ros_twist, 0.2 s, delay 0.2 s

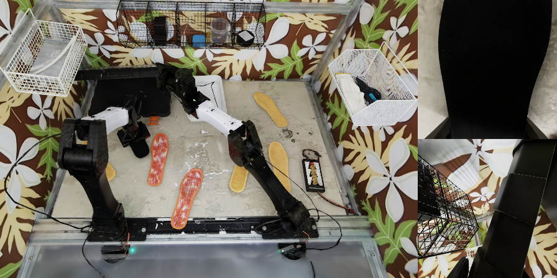R 579 188 219, 73 69 2, -28 31 -91, 40. L 366 291 14, 15 9 -99, 50 -87 0, 67. Camera -147 8 871, 52 -3 -85, -2 -100 2

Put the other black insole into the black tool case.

right_twist: {linear: {x: 0.003, y: 0.001, z: 0.000}, angular: {x: 0.00, y: 0.00, z: 0.00}}
right_gripper: {position: 0.036}
left_twist: {linear: {x: -0.063, y: 0.002, z: 0.087}, angular: {x: 0.01, y: 0.01, z: 0.01}}
left_gripper: {position: 0.063}
